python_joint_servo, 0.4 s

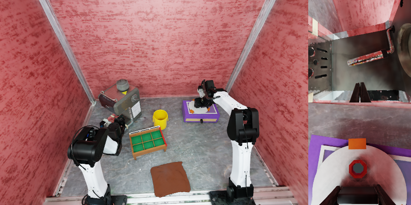R joints 2 126 109 -44 -4 -4, 542 -273 111, 47 6 -88, 12 -99 0, 48. L joints -7 109 31 71 -8 -79, 453 270 118, 99 2 -13, 13 -21 97, 0. Camera -99 62 803, 70 -1 -71, -4 -100 -2
right.servo_j([0.038, 2.206, 1.897, -0.762, -0.062, -0.064])
right.gripper.move(0.048)
left.servo_j([-0.120, 1.907, 0.545, 1.235, -0.146, -1.386])
left.gripper.move(0.000)

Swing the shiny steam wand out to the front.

right.servo_j([0.063, 2.176, 2.098, -0.974, -0.011, 0.035])
right.gripper.move(0.005)
left.servo_j([-0.145, 1.992, 0.694, 1.146, -0.211, -1.408])
